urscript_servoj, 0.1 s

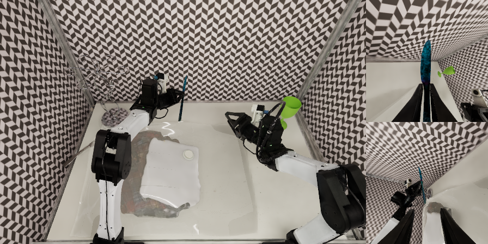R joints 15 92 48 36 -23 67, 440 -117 222, 77 62 -15, 10 -35 -93, 50. L joints -13 126 100 6 34 -38, 588 78 213, 64 -72 -28, -34 -59 74, 12. Camera -109 67 878, 63 0 -78, 0 -100 0
servoj([0.2670, 1.6100, 0.8304, 0.6307, -0.4074, 1.1710]) # right
rq_move(121) # right
servoj([-0.2230, 2.1956, 1.7515, 0.1084, 0.5901, -0.6670]) # left
rq_move(222) # left

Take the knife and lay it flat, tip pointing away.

servoj([0.3274, 1.5580, 0.7746, 0.7065, -0.4710, 1.3090]) # right
rq_move(131) # right
servoj([-0.2518, 2.1226, 1.6031, 0.2897, 0.6111, -0.8664]) # left
rq_move(255) # left
